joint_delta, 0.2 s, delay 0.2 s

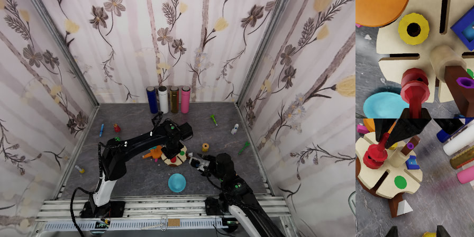R joints 23 23 16 -21 -13 -50, 200 -173 143, 69 56 -45, 70 -37 61, 36. L joints -56 122 112 -79 0 -96, 235 -43 115, 4 -1 -100, 62 -78 3, 12. Camera -141 -59 877, 64 -1 -77, -2 -100 0

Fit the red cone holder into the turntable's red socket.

R500500500500500500499 L501508509497499711488
